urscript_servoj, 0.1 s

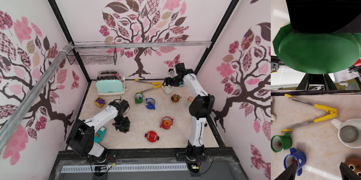R joints 5 124 123 -64 -19 2, 502 -214 184, 38 35 -86, 17 -94 -31, 76. L joints -32 84 57 -69 24 -53, 144 135 96, -29 -29 -91, 41 -90 15, 22. Camera -139 68 879, 65 0 -76, -2 -100 -1
servoj([0.0802, 2.1582, 2.1428, -1.1225, -0.3268, 0.0325]) # right
rq_move(52) # right
servoj([-0.5594, 1.4734, 0.9927, -1.2082, 0.4220, -0.9239]) # left
rq_move(196) # left

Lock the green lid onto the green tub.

servoj([0.0857, 2.0896, 2.0543, -1.2107, -0.7268, -0.1551]) # right
rq_move(93) # right
servoj([-0.4994, 1.4705, 0.9864, -0.8633, 0.5973, -0.6399]) # left
rq_move(255) # left
